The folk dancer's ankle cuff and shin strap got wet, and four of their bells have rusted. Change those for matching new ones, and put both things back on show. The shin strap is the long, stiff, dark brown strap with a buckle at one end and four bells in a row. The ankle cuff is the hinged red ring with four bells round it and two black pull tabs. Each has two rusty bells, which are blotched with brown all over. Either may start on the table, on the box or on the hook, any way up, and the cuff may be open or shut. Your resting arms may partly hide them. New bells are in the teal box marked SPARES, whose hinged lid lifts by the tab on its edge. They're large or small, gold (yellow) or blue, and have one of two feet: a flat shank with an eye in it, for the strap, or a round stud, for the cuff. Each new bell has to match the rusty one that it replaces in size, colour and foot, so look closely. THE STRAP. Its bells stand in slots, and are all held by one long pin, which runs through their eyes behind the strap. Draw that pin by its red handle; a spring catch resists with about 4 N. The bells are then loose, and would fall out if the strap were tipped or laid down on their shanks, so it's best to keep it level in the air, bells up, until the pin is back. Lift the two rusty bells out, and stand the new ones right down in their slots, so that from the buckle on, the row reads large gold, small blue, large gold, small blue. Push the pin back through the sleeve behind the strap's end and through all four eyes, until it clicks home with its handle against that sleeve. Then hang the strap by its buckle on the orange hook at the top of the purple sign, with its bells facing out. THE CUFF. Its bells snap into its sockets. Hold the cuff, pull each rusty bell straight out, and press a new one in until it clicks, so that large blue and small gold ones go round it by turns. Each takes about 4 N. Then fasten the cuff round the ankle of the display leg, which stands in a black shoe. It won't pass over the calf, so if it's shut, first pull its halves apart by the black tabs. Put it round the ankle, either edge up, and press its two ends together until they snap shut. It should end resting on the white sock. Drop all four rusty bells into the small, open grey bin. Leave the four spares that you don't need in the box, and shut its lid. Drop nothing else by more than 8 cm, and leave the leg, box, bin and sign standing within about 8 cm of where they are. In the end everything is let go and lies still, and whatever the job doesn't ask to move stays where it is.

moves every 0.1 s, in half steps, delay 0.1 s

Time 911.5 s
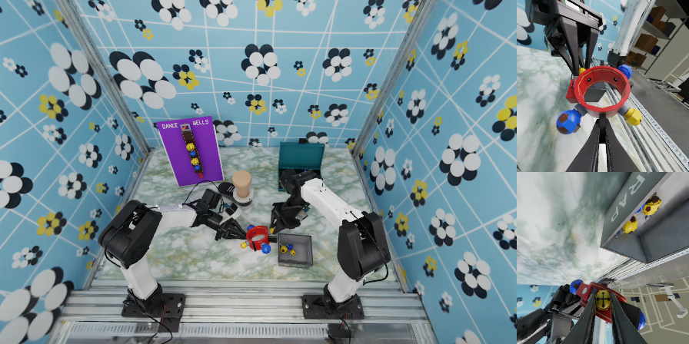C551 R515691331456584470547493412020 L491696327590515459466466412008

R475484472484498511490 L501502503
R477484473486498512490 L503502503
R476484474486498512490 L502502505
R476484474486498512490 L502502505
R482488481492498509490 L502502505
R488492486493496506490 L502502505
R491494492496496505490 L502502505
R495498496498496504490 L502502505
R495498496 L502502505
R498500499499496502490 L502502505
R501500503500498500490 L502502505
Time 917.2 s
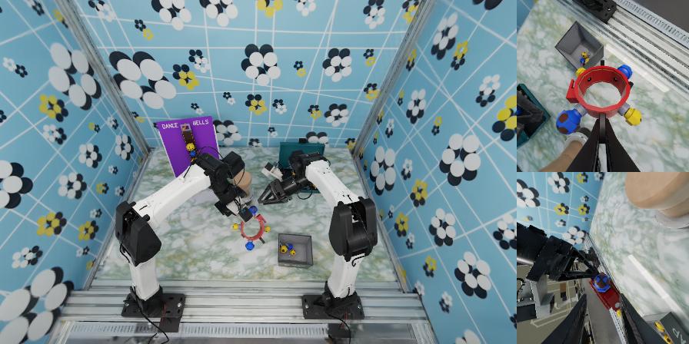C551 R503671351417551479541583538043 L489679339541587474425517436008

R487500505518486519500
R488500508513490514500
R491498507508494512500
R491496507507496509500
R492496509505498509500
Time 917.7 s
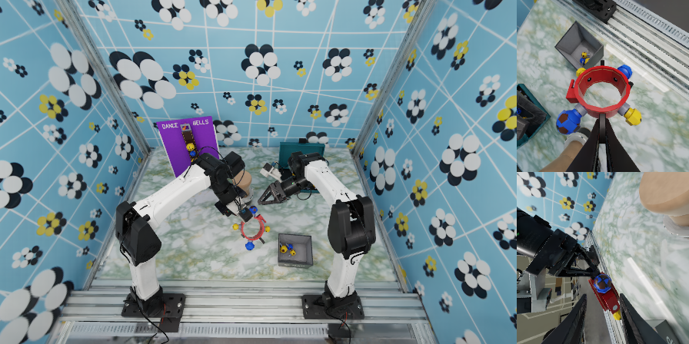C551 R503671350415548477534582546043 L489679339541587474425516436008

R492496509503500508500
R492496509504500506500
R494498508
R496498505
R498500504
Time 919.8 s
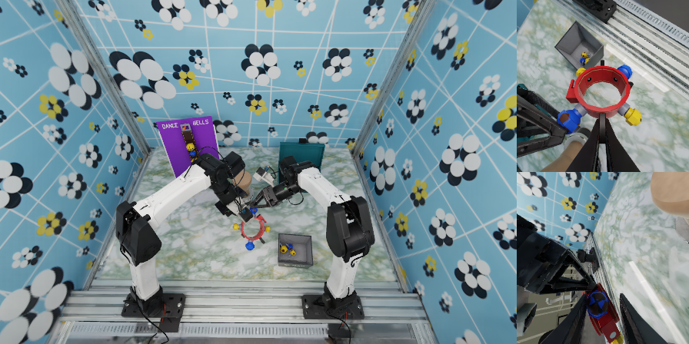C551 R496676349413545478530583548043 L489679339541587474425516436008

R501498483
R503498484
R504496486
R504496486
R504496486
R504496486
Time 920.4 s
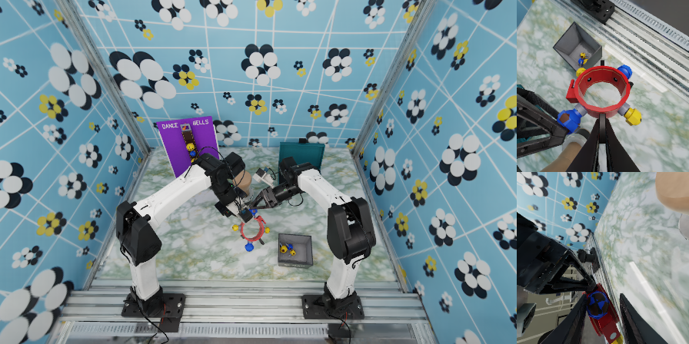C551 R495677348413544478530583548043 L488679338540587473425515436008

R504498486
R502500490
R503500497499500497460
R504500502501502498460 L495500496
R503500503501502498469 L495500496
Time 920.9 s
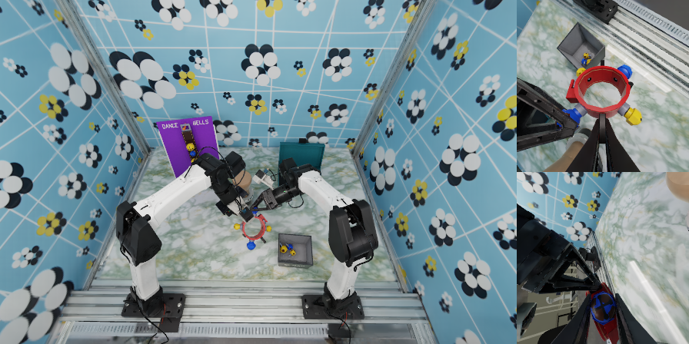C551 R495676346413544477529583548031 L490679340542587474425518436008

R503500503501502498469 L493500495
R503502503501500498469 L493500495
R503502503 L495500496
R503502503 L495500496
R503500503 L495500496
L494500498
L494500498
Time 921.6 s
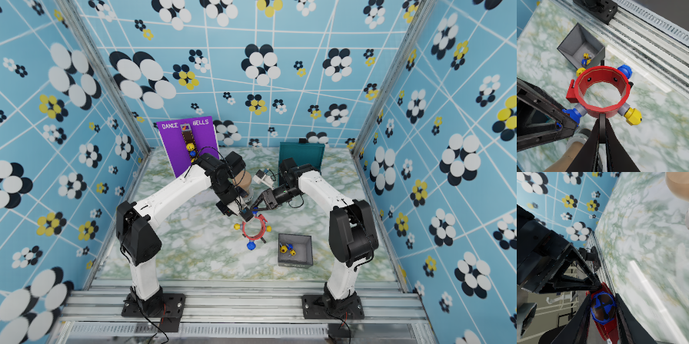C551 R495676346413545477530583548032 L490679339542587474425518437008

L494500498
L494502498
L495502496
R499502502 L494502498
R498502504 L494502498
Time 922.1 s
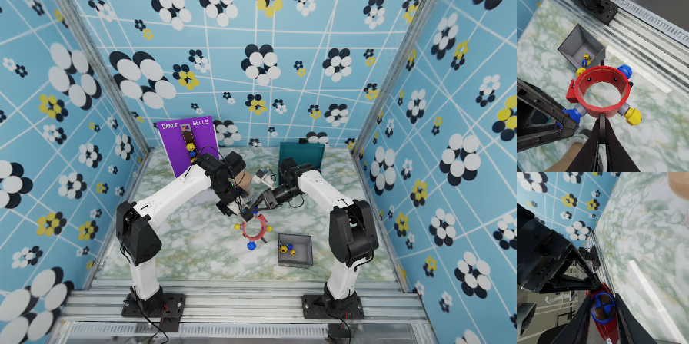C551 R496676346414545477530582548032 L490679339543587474425518437008

R498502504 L494502498
R498502504 L494502498
R499504502 L494502498
R499504502 L494502498
R501500509504502502490 L494502498
R503496514506500501490 L494502498
R503490523513500501490 L494502498
R505484533517500501490 L494502498
R508478538521502502490 L495502496
R509474541523502503490 L496502494
R510478537516502503490 L504500500
R504482530512500503490 L515496511506500492493
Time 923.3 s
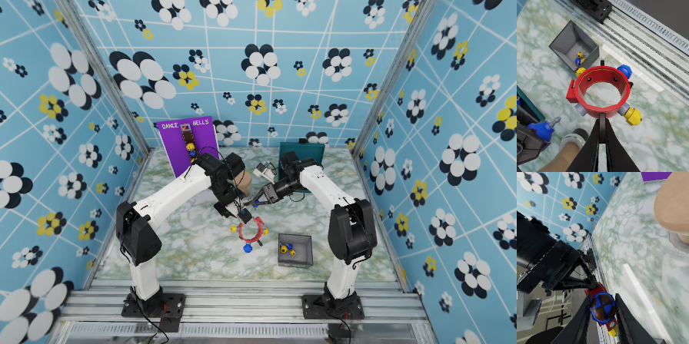C551 R496672352414548482531577556032 L487680337538588472424512436008

R500486524506500502490 L517496512507500490493
R501490518 L517496512507500490493
R502492516 L513496510506500492493
R503492514 L510492507503500493493
R502494512499500502490 L507492503
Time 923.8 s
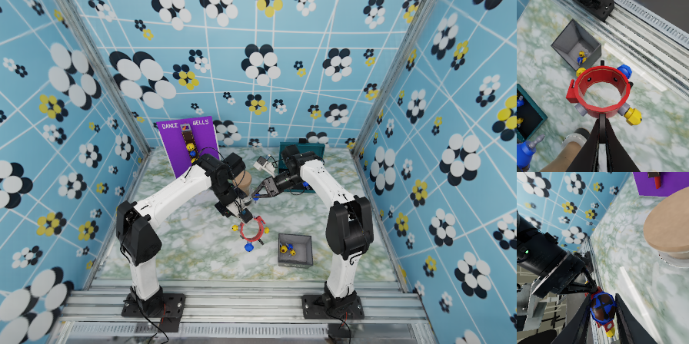C551 R497669357414548484531574560032 L488680339540588474424515436008

R501496507 L505494498
L503494497
L502494496
L501496498
hold
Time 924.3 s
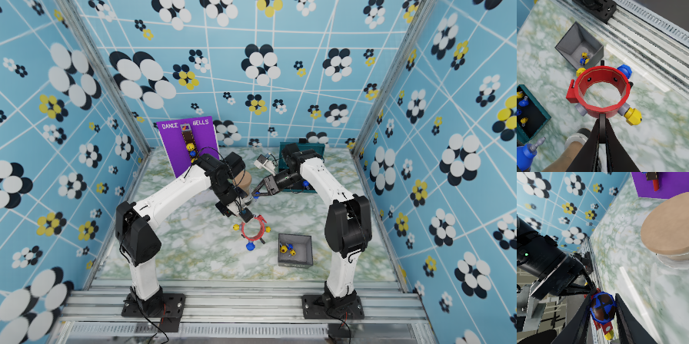C551 R497669358414548484531574560032 L489679339542587474425517436008

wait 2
R498496499
R498496499
R498496499
R498496499
R498496499
R498496499
R498496499
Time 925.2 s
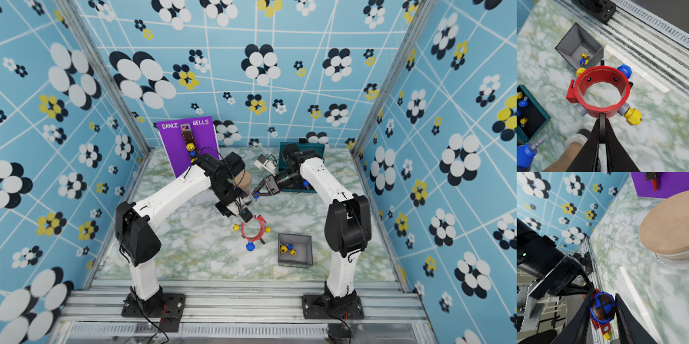C551 R497669358414548484531574560032 L489679339542587474425517436008

hold
hold
hold
hold
R509484504504500495490
R520468509509498489490
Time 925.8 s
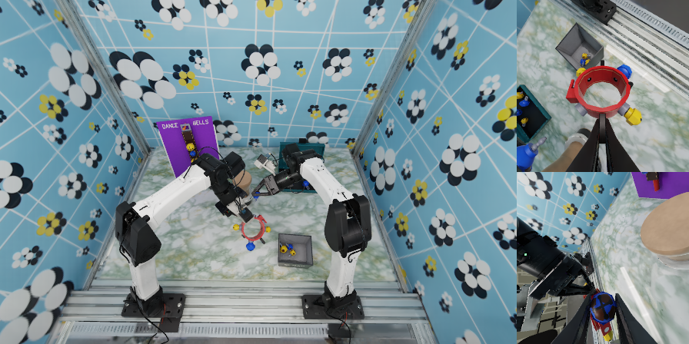C551 R497668358413547484530575560032 L489679339542587474425517436008

R543474490520498478490
R565498465524500469490
R568522449521500467490
R572526440526500465490
R571530441533498464490
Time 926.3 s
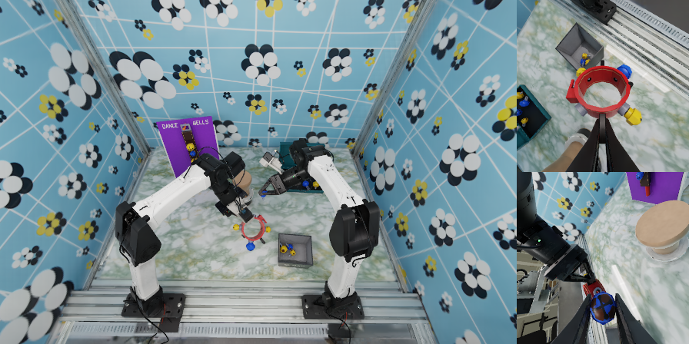C551 R504664356418556490536565567032 L489679339542587474425517436008

R566538448530500465490
R564544452532500466490
R566550454534500467490
R562550457531500468490
R561550459532502466490
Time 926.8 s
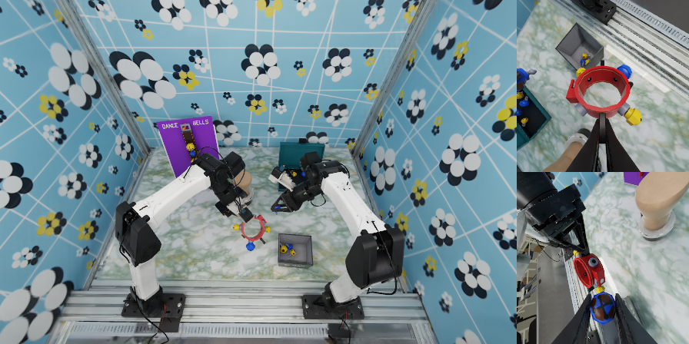C551 R515670343428569499544547576032 L489679339542587474425517436008

R560554461535502465490
R560556463529502467490
R560558463532502466490
R561562465533502464490
R555560467529504467490
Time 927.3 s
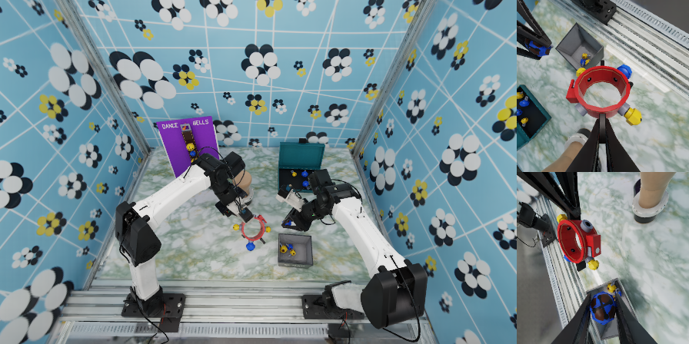C551 R524678333439579511550527582032 L489679339542587474425517436008

R554562467531504468490
R549562471531504468490
R547564472529502469490
R534544486522502475490
R524542500516502483490
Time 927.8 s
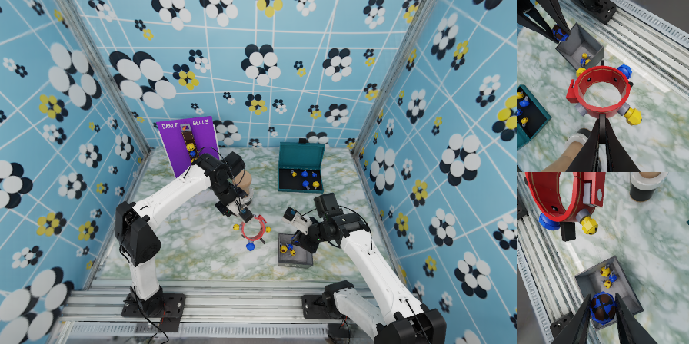C551 R532689324452584523553507584032 L489679339542587474425517436008

R516542503512502488490
R513546499509502489490
R513540499508502491490
R510532502508502491490
R509528504508502492490
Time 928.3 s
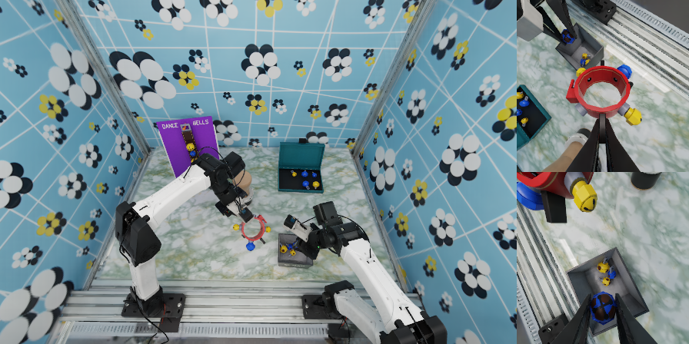C551 R534695322455585526553503585032 L489679339542587474425517436008

R509526504508502492490
R510528502508502492490
R511528500508502492490
R511524500506502492490
R510518502506502492490
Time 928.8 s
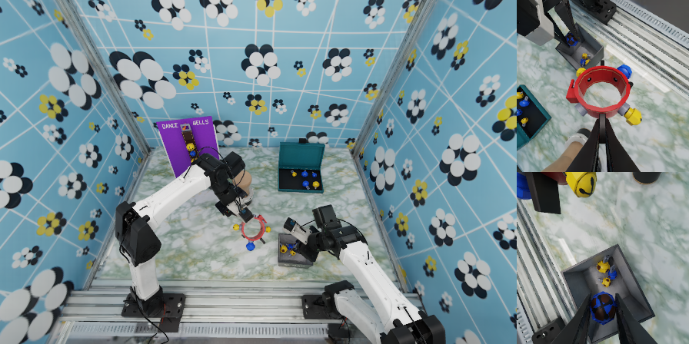C551 R534699322455585526553502585032 L489679339542587474425517436008

R509512504506502492490
R507512503506500492490
R508512501505500493490
R508512501505502493490
R508510501505502493490
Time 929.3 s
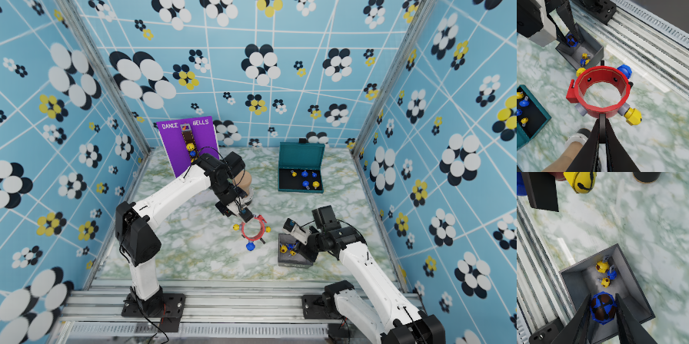C551 R534699322456586527553501585032 L489679339542587474425517436008

R506506502504502495490
R503502503
hold
hold
hold
